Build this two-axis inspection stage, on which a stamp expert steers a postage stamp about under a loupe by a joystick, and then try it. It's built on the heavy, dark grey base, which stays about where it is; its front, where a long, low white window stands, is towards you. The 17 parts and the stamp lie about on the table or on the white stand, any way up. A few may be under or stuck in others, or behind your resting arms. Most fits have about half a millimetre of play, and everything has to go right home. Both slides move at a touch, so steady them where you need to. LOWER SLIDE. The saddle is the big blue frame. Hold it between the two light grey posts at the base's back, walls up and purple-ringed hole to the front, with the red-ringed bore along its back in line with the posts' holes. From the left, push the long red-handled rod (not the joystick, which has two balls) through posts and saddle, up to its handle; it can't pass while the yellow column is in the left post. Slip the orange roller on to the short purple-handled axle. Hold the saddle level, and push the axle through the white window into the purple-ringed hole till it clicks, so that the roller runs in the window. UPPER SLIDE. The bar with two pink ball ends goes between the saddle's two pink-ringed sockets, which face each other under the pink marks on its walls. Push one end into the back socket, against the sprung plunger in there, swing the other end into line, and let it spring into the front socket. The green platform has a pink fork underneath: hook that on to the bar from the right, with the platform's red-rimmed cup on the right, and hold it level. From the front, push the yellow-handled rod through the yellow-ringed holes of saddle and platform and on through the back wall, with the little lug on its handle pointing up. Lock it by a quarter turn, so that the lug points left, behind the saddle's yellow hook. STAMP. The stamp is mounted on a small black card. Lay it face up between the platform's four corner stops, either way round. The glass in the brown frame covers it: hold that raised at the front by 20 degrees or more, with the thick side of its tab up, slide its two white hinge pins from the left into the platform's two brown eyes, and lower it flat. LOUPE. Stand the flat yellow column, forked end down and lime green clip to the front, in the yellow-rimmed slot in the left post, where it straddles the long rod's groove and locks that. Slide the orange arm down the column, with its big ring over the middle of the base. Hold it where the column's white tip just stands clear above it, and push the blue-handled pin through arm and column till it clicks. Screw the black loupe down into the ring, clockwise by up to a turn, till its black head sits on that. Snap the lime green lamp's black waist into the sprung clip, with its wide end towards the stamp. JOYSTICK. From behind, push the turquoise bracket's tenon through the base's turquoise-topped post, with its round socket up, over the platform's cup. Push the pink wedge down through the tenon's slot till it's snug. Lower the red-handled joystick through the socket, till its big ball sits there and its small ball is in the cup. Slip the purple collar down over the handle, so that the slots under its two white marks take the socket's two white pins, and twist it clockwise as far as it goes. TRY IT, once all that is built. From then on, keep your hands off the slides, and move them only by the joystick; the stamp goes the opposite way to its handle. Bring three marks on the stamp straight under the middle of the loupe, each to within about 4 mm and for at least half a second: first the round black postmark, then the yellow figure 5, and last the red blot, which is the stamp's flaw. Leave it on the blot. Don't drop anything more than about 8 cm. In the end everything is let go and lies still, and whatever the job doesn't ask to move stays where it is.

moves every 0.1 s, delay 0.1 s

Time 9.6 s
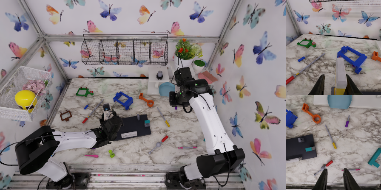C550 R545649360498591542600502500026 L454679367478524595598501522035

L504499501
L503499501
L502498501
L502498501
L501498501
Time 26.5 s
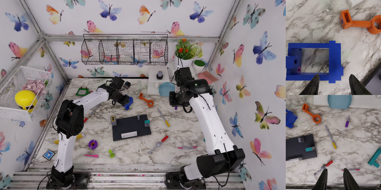C550 R545649360498591542600502500026 L473699401529587541582500443053

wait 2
L502507502
L504513505501500501500
L504517505
L502518504500500502500
L502516505
L503516506
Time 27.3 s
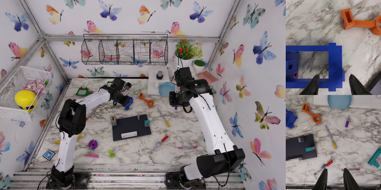C550 R545649360498591542600502500026 L474703403529587541582500442053

L503511505
L503508505
L503506505
L504506506
L503507504
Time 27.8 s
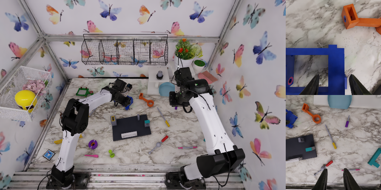C550 R545649360498591542600502500026 L474707404529587540582500442053

L502508503
L503508503
L503508504
L503506503
L502504501
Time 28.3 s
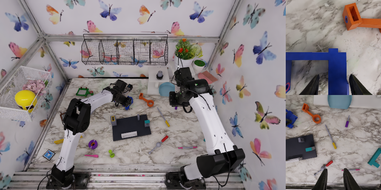C550 R545649360498591542600502500026 L475710406529587540582500442053

L501501500
hold
hold
hold
hold
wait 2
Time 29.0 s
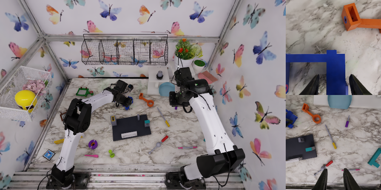C550 R545649360498591542600502500026 L476710406529587540582500442053

hold
hold
L500501500500500500460
L500501500500500500460
L500501499499500500465
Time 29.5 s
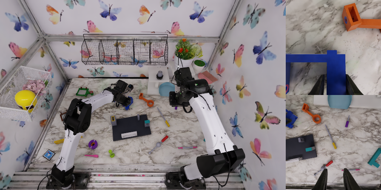C550 R545649360498591542600502500026 L476710406528587541582501442036

L499501499499500500473
L499501500500500500473
L499501499500500500473
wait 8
L497494495497500501490
L495487490495500503490
L497479495497500502490
L499470500500500500490
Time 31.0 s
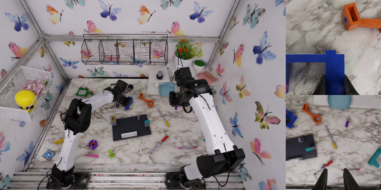C550 R545649360498591542600502500026 L476710405527588540582501442028

L501471503
L503472506504500498490
L503473508505500497490
L504472509505500497490
L504473509505500497490
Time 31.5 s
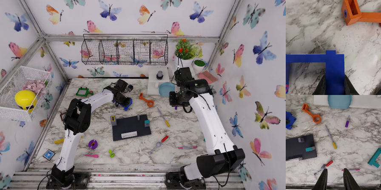C550 R545649360498591542600502500026 L475710404526589537582500442028

L504473509505500497490
L504475509506500497490
L503480506505500498490
L502484504504500498490
L501485504503500498490
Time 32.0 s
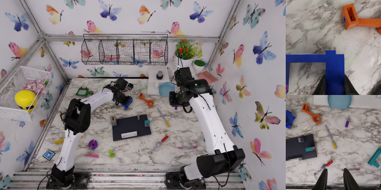C550 R545649360498591542600502500026 L475707405526589538582501442028

L501485504503500498490
L502488503
L502494501
hold
L500503500
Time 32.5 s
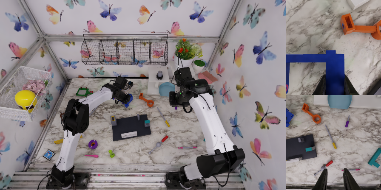C550 R545649360498591542600502500026 L476702406528587541582501442028

L500504500
L500503500
L500503500
L500503500
L500503500
L501503500
L501503499
L501503500
L500503500
L500503500
L499494496494491489490
L498486492488482478490
L492474488483475470490
L484463487481471467490
L480454487482470467490
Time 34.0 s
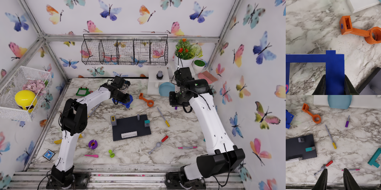C550 R545649360498591542600502500026 L476702404535586536587484452028

L481451485482471467490
L484454481480473466490
L486459478478475466490
L485462475476476466490
L485463473475477466490
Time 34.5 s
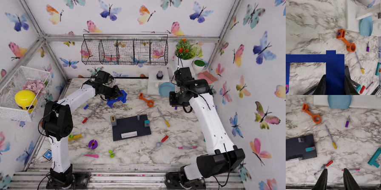C550 R545649360498591542600502500026 L466683399555575536581442498028

R483496519507500509500 L485462471474478466490
R465493538514501519500 L485460470473479465490
R445494553519499527500 L486460467472481465490
R432499559519497532500 L486461465471483465490
R423502557517494534500 L487462462470485465490
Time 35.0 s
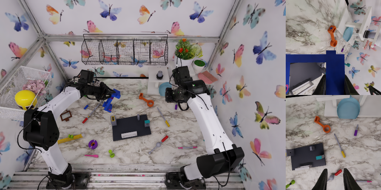C550 R537647368485584553599516502026 L457668391570561536548422539028

R419501555516492535500 L488464460468486464490
R415498545516489537504 L488466457467488464490
R413494537515487538500 L488467455466490464490
R412490523514483540505 L489469454466493465490
R411486513514480541500 L489471453467495466490
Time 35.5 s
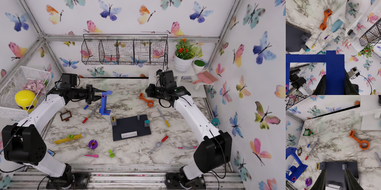C550 R507651382449561560583552518030 L448654378583543535506430571028

R413486495512476541500 L491481462475497475490
R416485481511473541500 L491490470483498483490
R424485463510469539505 L497498482489500490490
R433486450509467537505 L500504488492501493490
R448493440507468531505 L502506492493502494490
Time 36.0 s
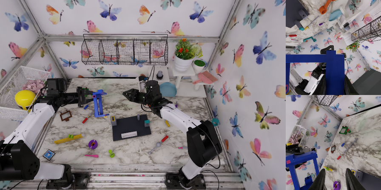C550 R476654376413525543543580542035 L443646368588531536486445582028

R459500434505469526500 L502506492494503495490
R468508453503479516500 L502505492495503495490
R471515474501488507500 L502505492495503495490
R482510492501496503500 L502505493495503496490
R491506500 L502502495497502497490
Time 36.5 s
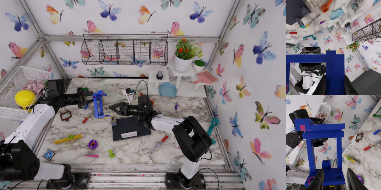C550 R460658358401504516512585551038 L444647367589530535485448584028

R497500504 L501500497
R498500504
R498501504
R498501504
R499502504
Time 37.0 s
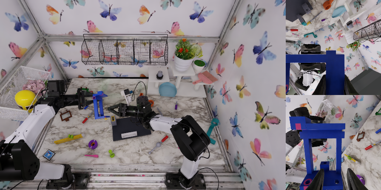C550 R458659357401503514510585551038 L444647366590528532485450586028

R499502503
R499500502
R500499502
hold
hold
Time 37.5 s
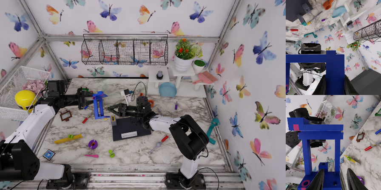C550 R458659357401503515510585552038 L444647366590528532485451586028

hold
R494501503
R489503504
R486504504
R487505502
R491503500
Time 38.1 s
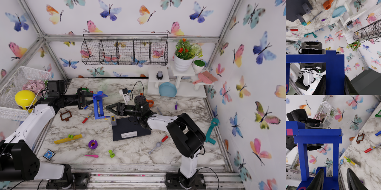C550 R455660359401502515510585552038 L444647366590528532485451586028

R492501500
R492501500
R490502500
R490503499
R493503499
